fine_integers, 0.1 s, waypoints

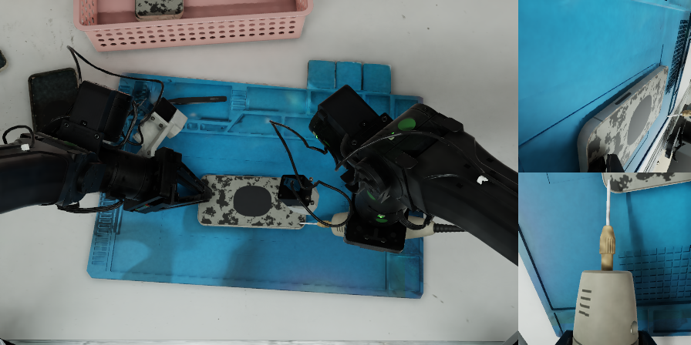R 192 -148 75, -4 -3 -100, 98 -21 -3, 35. L 250 69 21, -4 -79 -61, -3 -60 80, 0. Camera -5 -6 859, 32 0 -95, 0 -100 0
19179,-14786,7482,24448,19713,-822,3531,24999,6920,2144,22209,-549,-287,0

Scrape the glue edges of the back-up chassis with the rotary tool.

22424,-15310,6751,25910,19591,2404,0,24795,7124,1742,22399,-534,-270,0
